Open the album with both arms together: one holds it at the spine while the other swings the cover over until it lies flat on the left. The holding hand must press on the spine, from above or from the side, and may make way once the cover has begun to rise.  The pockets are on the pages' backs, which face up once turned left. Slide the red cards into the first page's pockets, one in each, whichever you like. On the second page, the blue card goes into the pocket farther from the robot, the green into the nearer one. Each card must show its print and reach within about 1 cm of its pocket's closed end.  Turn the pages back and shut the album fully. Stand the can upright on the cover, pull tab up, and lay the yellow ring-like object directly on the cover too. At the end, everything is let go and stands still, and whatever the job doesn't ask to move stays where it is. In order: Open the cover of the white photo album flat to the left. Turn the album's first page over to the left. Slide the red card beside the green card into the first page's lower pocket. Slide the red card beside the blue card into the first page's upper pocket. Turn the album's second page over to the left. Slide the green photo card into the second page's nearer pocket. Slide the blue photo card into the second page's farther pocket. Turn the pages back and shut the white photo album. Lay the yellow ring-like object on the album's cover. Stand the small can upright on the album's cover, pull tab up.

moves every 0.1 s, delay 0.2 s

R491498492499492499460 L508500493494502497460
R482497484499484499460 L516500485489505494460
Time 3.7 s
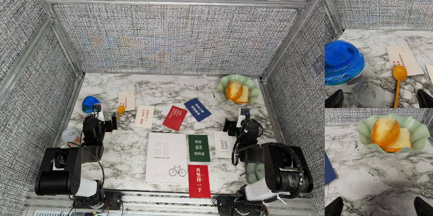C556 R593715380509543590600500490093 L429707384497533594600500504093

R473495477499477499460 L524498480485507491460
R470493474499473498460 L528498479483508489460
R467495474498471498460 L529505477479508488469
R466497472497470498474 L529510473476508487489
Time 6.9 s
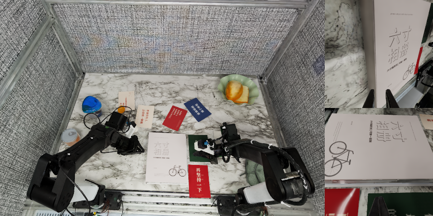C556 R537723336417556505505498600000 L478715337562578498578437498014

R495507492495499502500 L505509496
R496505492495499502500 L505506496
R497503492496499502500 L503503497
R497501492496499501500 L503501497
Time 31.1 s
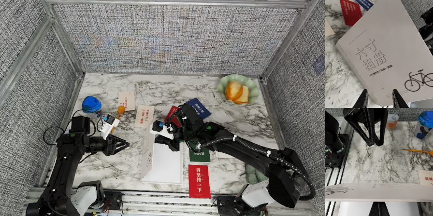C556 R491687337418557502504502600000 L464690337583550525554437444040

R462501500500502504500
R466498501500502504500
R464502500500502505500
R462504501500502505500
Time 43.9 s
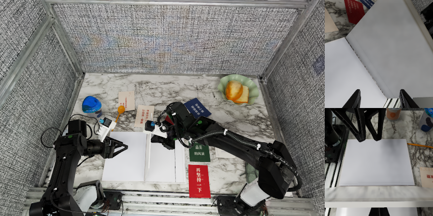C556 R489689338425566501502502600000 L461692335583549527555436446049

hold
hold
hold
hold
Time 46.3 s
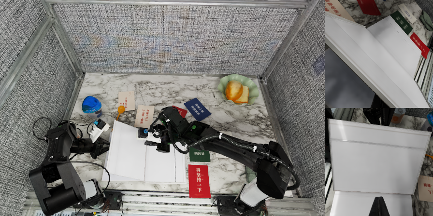C556 R485691335427568505497489599000 L447703338578559522555454430000

R549517469509496481500 L486522495507514510500
R549518469509496481500 L486522497507514510500
R550519470509497481500 L486522497507514509500
R551519471509497480500 L487522498507515509500
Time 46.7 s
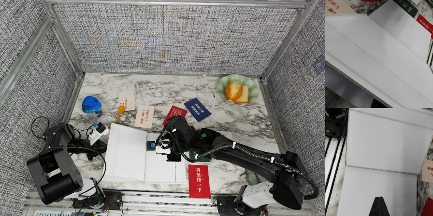C556 R497693326439578509491482598000 L442709338574565517549465420000

R551519472509497480500 L487521498506515509500
R551519473510497480500 L488519498506514509500
R552519473510498480500 L488518498505513509500
R553519474510498480500 L488517497504512508500
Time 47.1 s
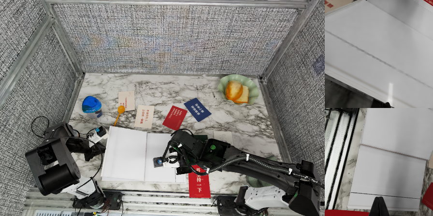C556 R509696315452587514483475595000 L437716338569571512539477411000

R554519475509499480500 L488513497504511508500
R554518477509500480500 L487510496503510509500
R552518479509501480500 L488507495502509508500
R543515487507503484500 L492505495501507506500
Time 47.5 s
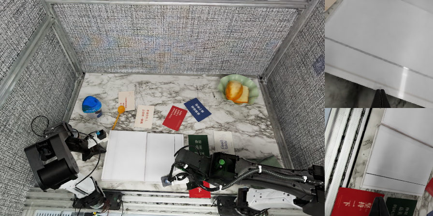C556 R518698305463591519474470592000 L433720339565576510531486406000

R540514492507503485500 L494499495500505504500
R537513494507504487500 L496495494499503503500
R535512493506502488500 L496491494
R533510494505502489500 L498490492498500501500
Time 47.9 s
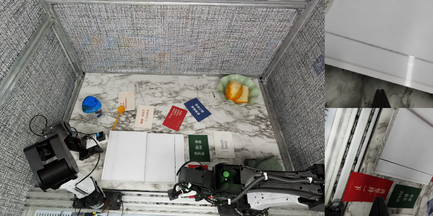C556 R526700299474594524468468589000 L429720340559580510526492404000

R530509497505503490500 L500491491
R527509498505502491500 L502492491498500500500
R526509499504502492500 L502493492
R525508500504502492500 L502493492
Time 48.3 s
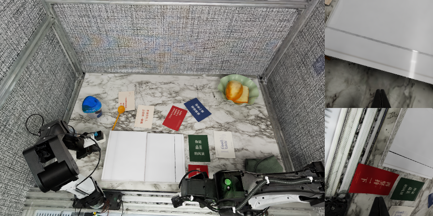C556 R531701295480594527466468588000 L427718340557582511526495403000

R524507500504502493500 L502493492
R523507500504501493500 L502493492497500499500
R521507502504501493500 L504495492497500499500
R519506504503501494500 L504496492497500499500
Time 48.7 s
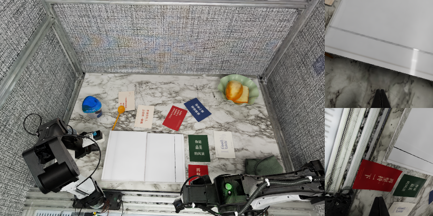C556 R533702293483594528465467588000 L426717340556582512526496403000

R517506505503501495500 L505497492497500498500
R516506505503501495500 L505498493497500498500
R516506505503501495500 L505498493497500498500
R516505505503500495500 L505498493497500498500
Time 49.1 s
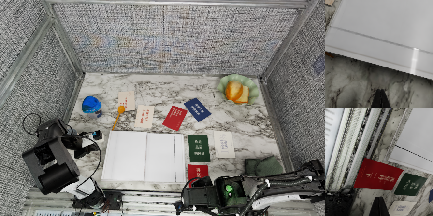C556 R534702293484594529465467588000 L426716340555582512525497403000

R513504504502500496500 L505498494497500498500
R508502503 L504499495
R504501501 L502500497
L501500498
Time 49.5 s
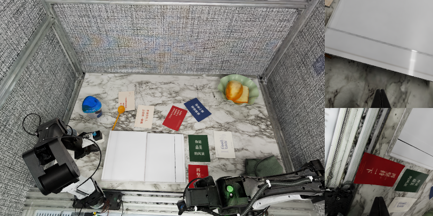C556 R538703293487594531464467587000 L426716339556582510525495403000

hold
hold
hold
hold
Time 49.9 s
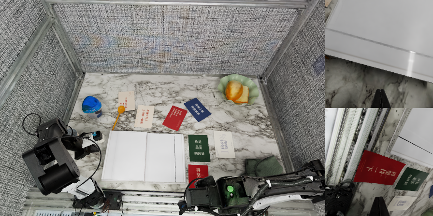C556 R538704294488594531464467587000 L427715338557582510525494403000

R500502500499502500540 L503486500
R500504500499504500540 L505471500501502500500
R500506500499506500526 L507459501
R500507500498507500500 L520465500500503499500
R499508500498507500500 L536476496498504498500
R498508499498508500500 L546485495497503496500
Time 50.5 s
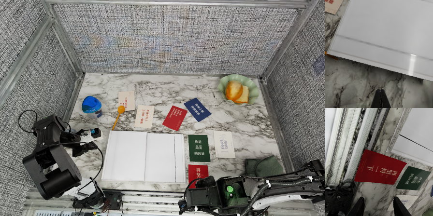C556 R539704294489594531466467588038 L427707339555583511524497403000

R498509499497508500500 L548490496497500496500
R498509499497508500500 L548494498497498495500
R498509499497508500500 L548497501498497495500
R498509498496509500500 L547497505499497495500
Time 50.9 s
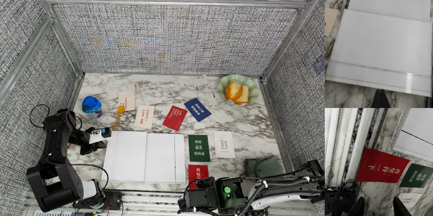C556 R540706294492595532471467590038 L440702336555583506515497401000

R497509498496509501500 L547497507500496495500
R497509498496509501500 L547497509500496496500
R497507498496507501500 L532498510501494496500
R497507498496507500500 L532498511501494496500
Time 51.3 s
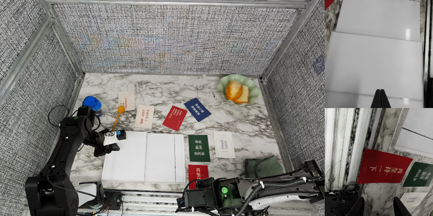C556 R540709294494595531477468592038 L457701333556583502509496401000

R497507498496507500500 L536500510501495496500
R498509498496508500500 L546500508501498496500
R498507498496507500500 L533500510502497497500
R498507498496507501500 L531501513502495498500
